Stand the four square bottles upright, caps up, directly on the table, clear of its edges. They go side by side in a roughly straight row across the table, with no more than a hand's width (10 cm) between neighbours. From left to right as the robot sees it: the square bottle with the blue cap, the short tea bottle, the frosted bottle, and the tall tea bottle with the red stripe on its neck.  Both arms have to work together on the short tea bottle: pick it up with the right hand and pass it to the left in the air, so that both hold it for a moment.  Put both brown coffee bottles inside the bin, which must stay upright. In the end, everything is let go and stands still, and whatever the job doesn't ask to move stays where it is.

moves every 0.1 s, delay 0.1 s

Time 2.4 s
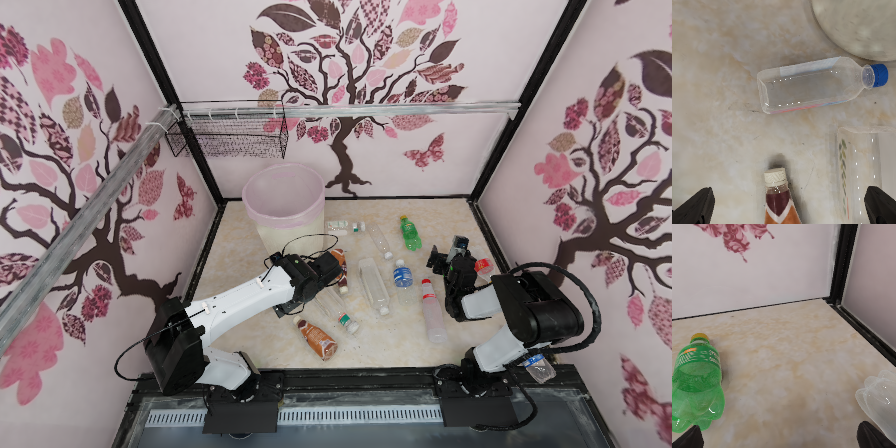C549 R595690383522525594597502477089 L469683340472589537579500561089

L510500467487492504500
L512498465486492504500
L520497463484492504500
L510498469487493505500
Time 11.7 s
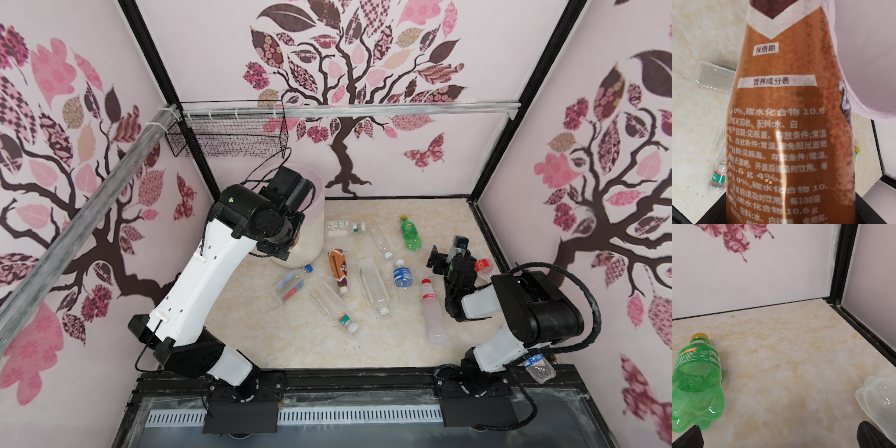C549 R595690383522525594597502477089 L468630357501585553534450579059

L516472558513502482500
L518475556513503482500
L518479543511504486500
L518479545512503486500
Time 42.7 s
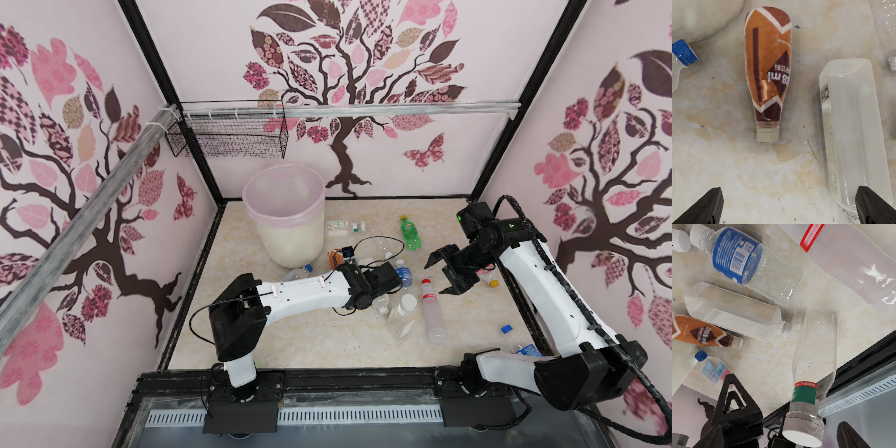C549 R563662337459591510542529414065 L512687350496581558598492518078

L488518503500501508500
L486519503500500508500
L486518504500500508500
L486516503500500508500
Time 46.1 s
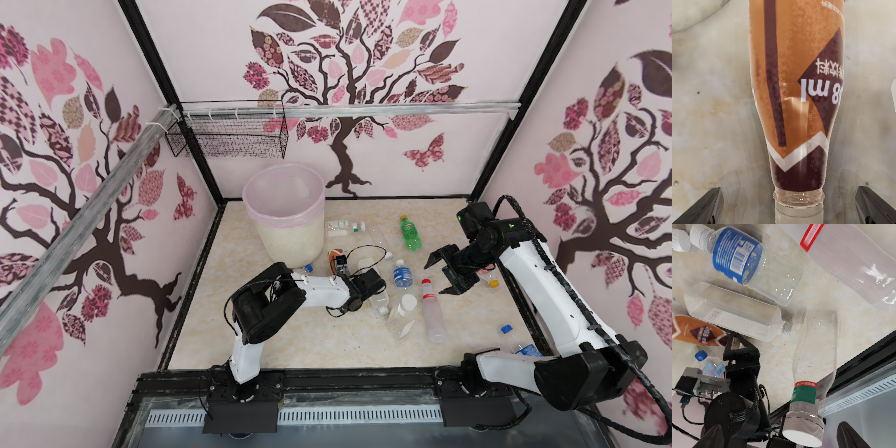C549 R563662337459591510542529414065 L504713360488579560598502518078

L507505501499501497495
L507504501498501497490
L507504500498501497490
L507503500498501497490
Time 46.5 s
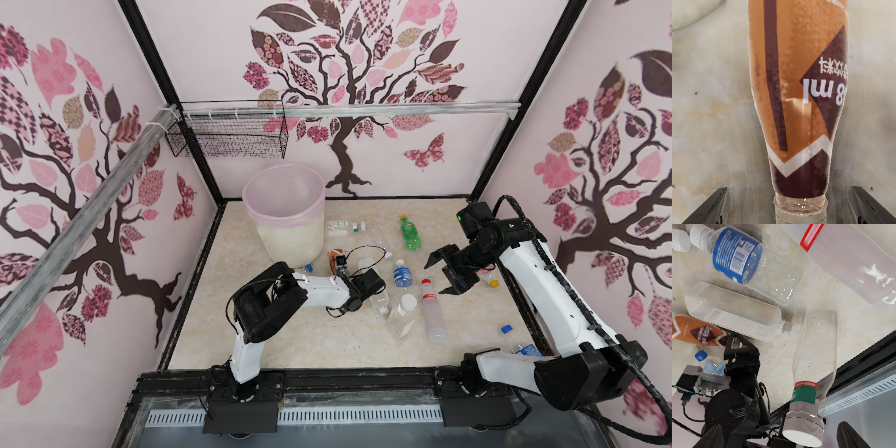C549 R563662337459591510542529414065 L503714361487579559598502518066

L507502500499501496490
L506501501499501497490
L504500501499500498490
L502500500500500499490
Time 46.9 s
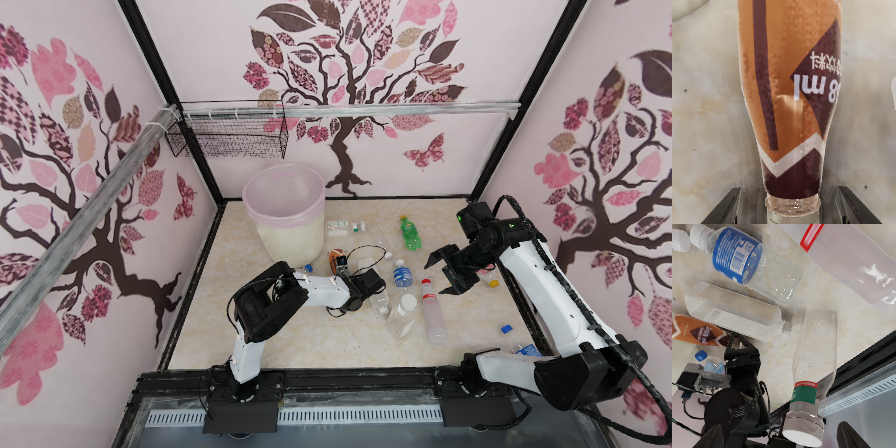C549 R563662337459591510542529414065 L505714361490580559598500518053

L502499500500500499490
L502498501500500499490
L501498501500500500490
L501498501501500500490
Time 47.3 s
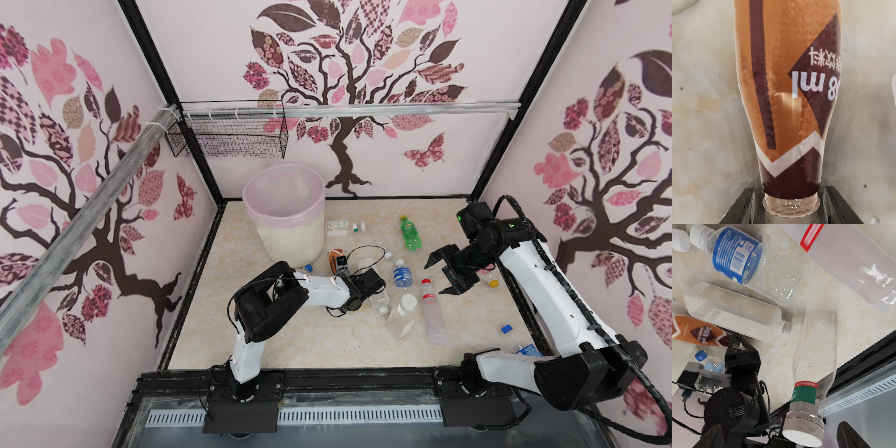C549 R563662337459591510542529414065 L505715361490581558598499517038

L501498501501500500490
L500499500501500500490
L500499500501500500490
L500499500501500500495
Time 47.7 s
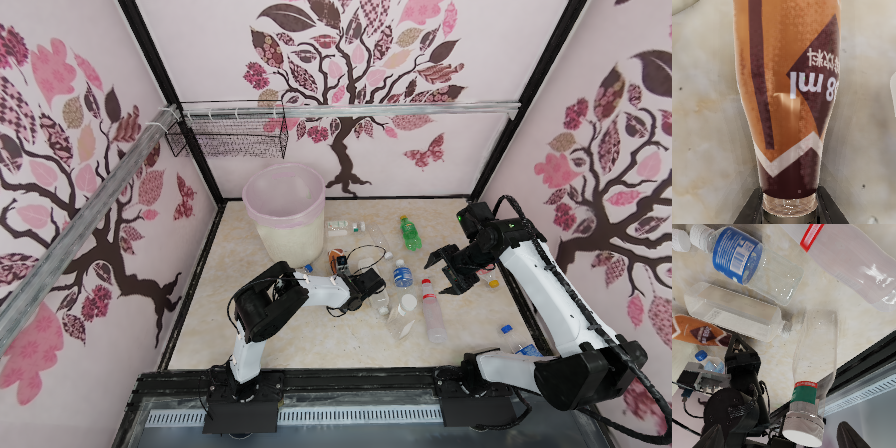C549 R563662337459591510542529414065 L505715361490581558598499517028

L500499501501500500495
L500499501500500500495
L500499500500500500505
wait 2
L498488499
L497476498499500502500
L499457498
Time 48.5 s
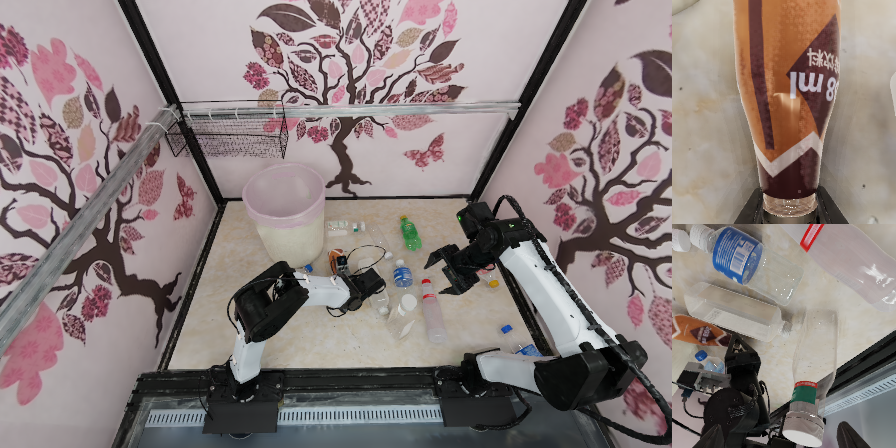C549 R563662337459591510542529414065 L505715361490581558598500517028

L502440499501501500500
L507429499502503497500
L509428497502504497500
L509431497502505497500
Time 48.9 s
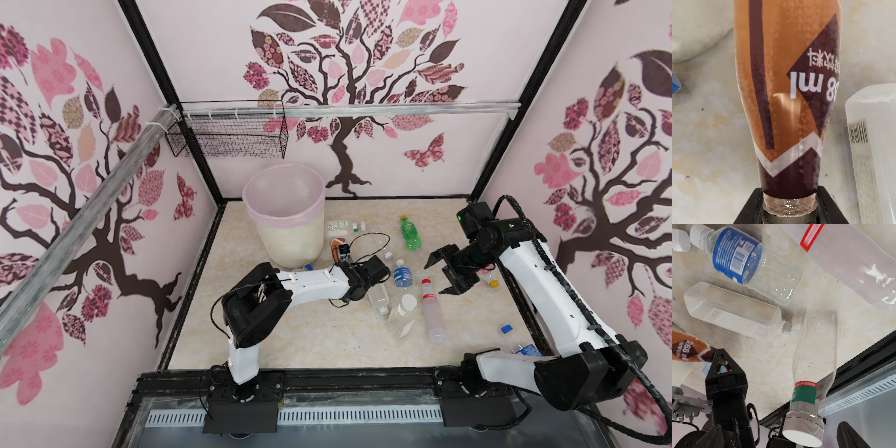C549 R563662337459591510542529414065 L508698362493580560599496517028

L510433496502506497500
L508433496502507496500
L507431497502507495500
L505429499502507494500
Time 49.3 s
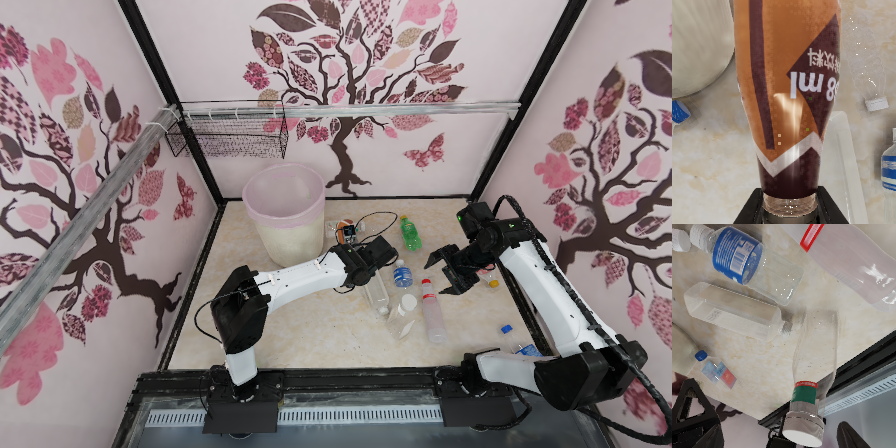C549 R563662337459591510542529414065 L513674364501577564599489511028

L502429500502507493500
L496430502501506492500
L490431504500505491500
L480434507499503489500
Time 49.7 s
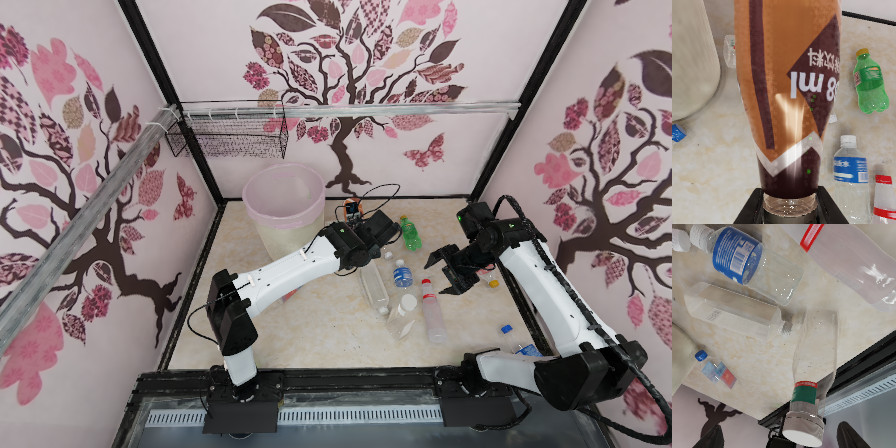C549 R563662337459591510542529414065 L516655366510574566598481506028

L475437508499502488500
L465447510496500487500
L460451512495499486500
L459464511494499486500
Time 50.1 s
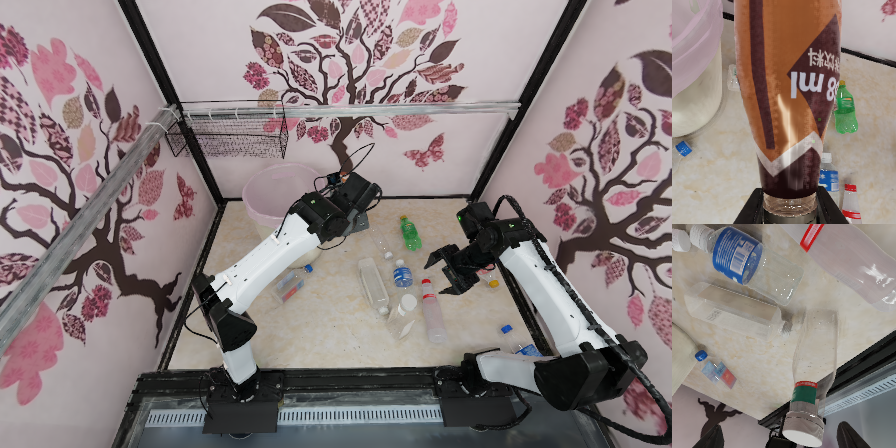C549 R563662337459591510542529414065 L507636373517572567595469510028

L463473508494499487500
L469482505493500489500
L471485506494500488500
L470487510495499488500
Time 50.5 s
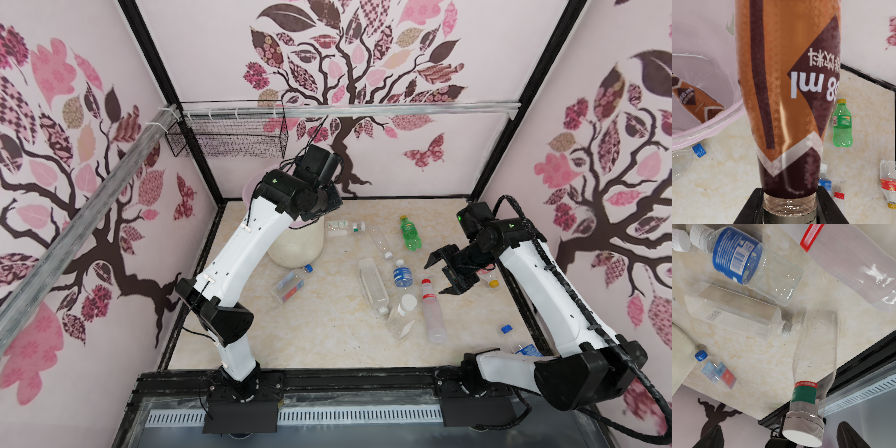C549 R563662337459591510542529414065 L491627380520574564589458520028

L470494512494499489500
L470494512495498490500
L473495513495498490500
L483499510496500492500
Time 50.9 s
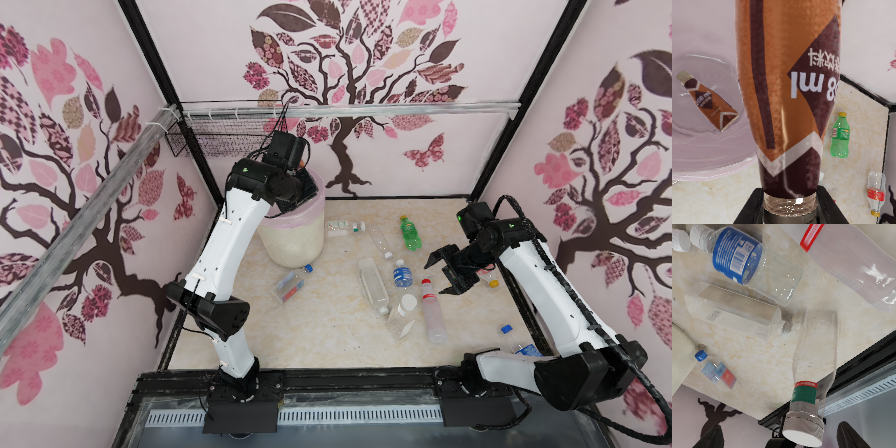C549 R563662337459591510542529414065 L479626384521575562584453528028

L486501510496501492500
L489501508497501493500
L490498508498501493500
L491497507499501494500
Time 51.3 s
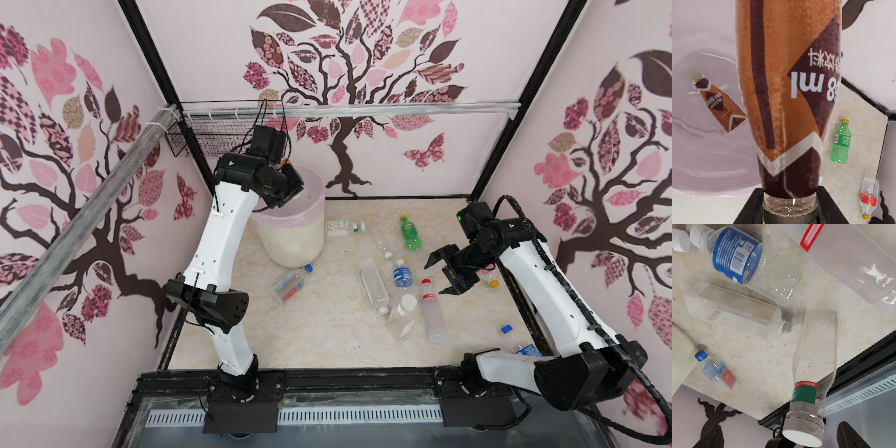C549 R563662337459591510542529414065 L471627388522577559580451535028

L494497506499501495500
L495498505500502495500
L497498504500502496500
L498498504500502496500
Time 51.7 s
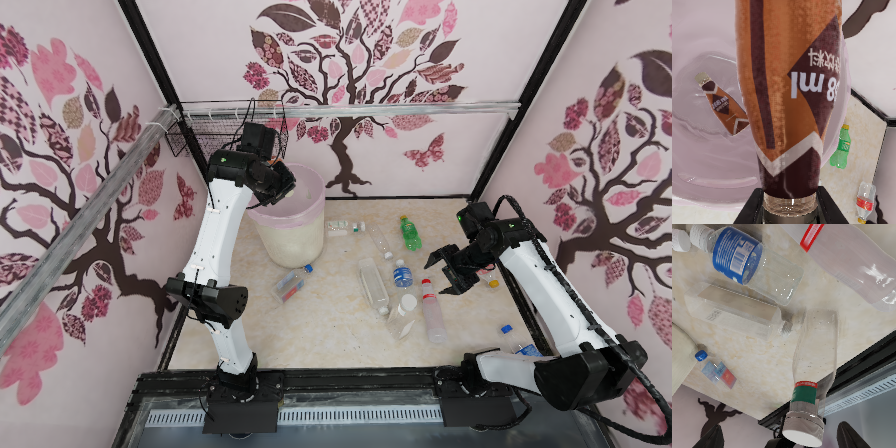C549 R563662337459591510542529414065 L466627390523578558577449538028

L498498504500502496500
L498498505501501496500
L497497505501501496500
L500497504501501497500
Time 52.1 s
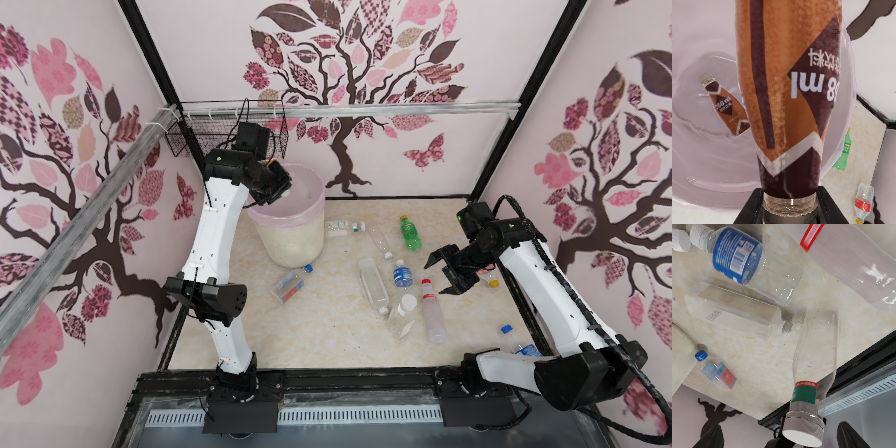C549 R563662337459591510542529414065 L464628391523578558576449540028

L502497504501502497500
L504497503501502497500
L504496503502502497500
L504496502502502497500
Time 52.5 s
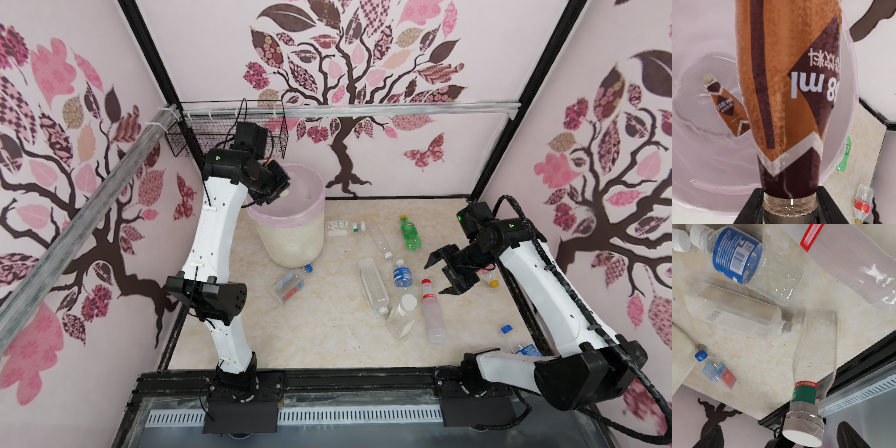C549 R563662337459591510542529414065 L463628391523579557576449541028

L504496502502502497500
L503496502502502498500
L503496503502502499500
L502496502
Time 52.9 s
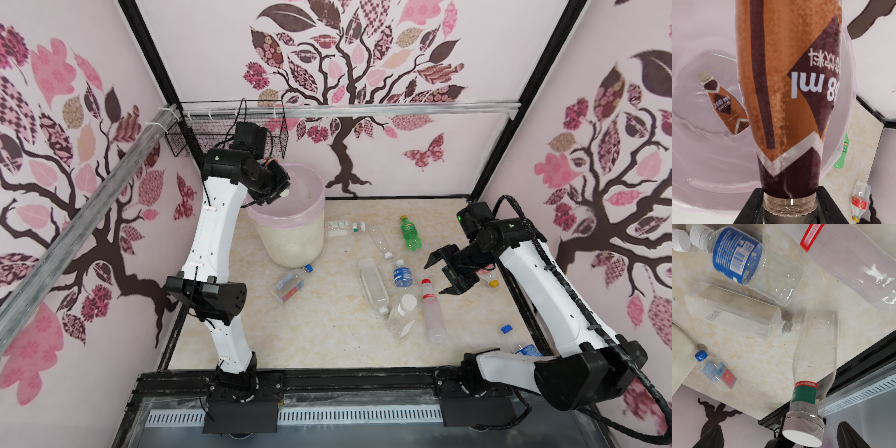C549 R563662337459591510542529414065 L464628391525578557575447540028

L501497502
L500497502
L500498502
hold
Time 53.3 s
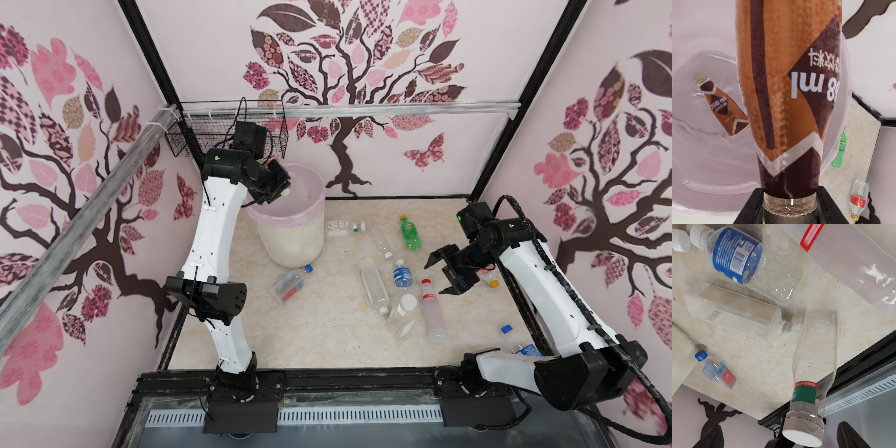C549 R563662337459591510542529414065 L464627391526578558575447538028

hold
hold
hold
hold
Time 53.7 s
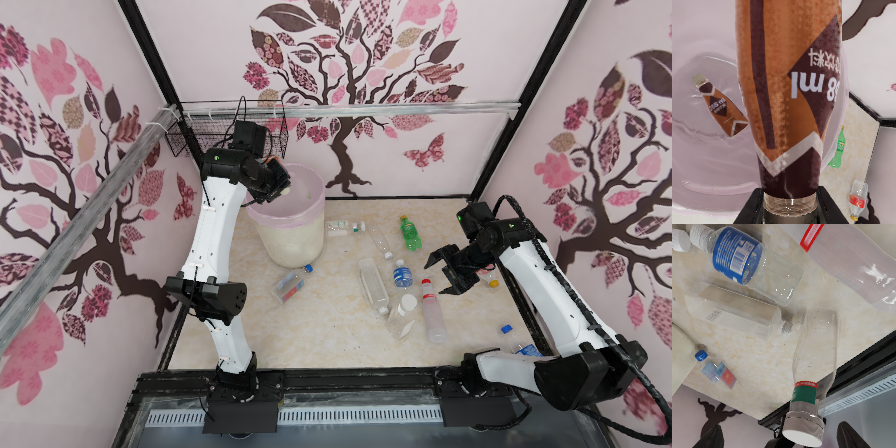C549 R563662337459591510542529414065 L464627392526577558575446538028

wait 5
L503503498497498496500
L506505497494495492500
L509508498490493487500
L511512498486491484500
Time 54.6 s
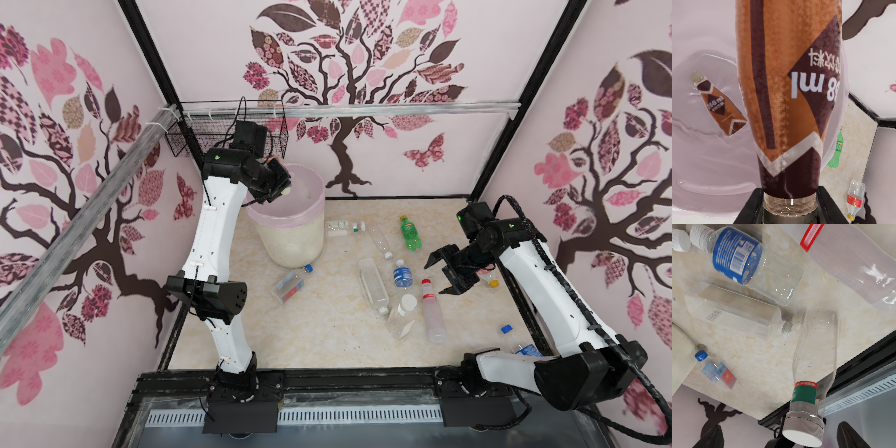C549 R563662337459591510542529414065 L465627392527577558573445540028

L512515499484490483500
L513518499483490482500
L514519501482490482500
L514518504482489481500
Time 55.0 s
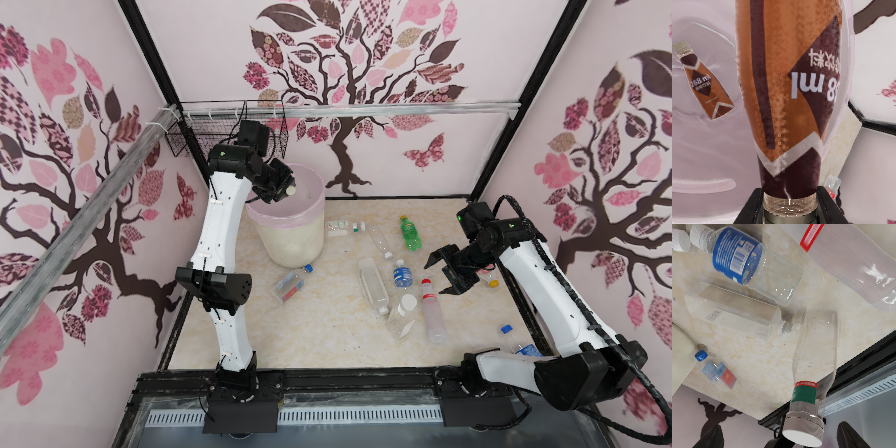C549 R563662337459591510542529414065 L468630394534579551561440552028

L514519507483489481500
L514521507482489481500
L514523509481489482500
L515524513482489482500
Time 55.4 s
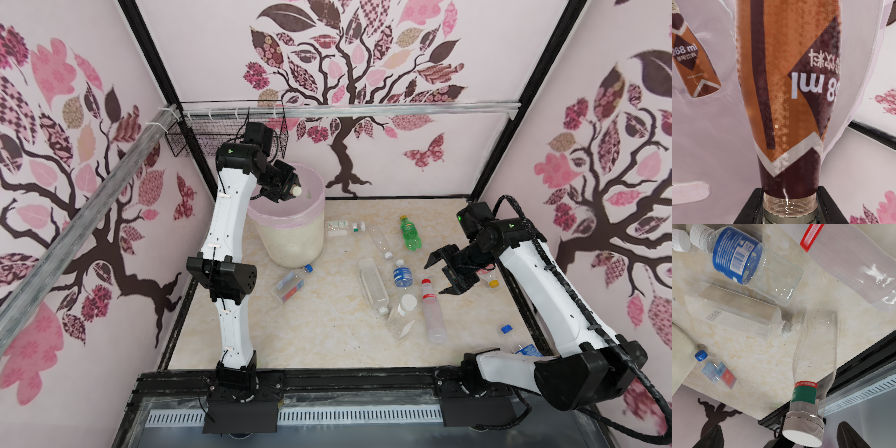C549 R563662337459591510542529414065 L471636399542579545546439565028

L514531514480489483500
L513536513479489484500
L509539513482491489500
L506542510483493493500
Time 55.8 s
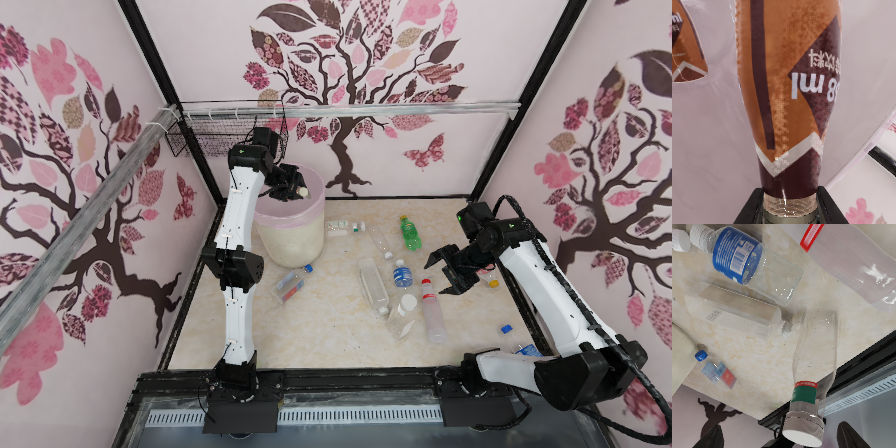C549 R563662337459591510542529414065 L474645406548579537531445577028

L504538508486495496500
L502542507488497501500
L501547505488498504500
L500544502490499506500
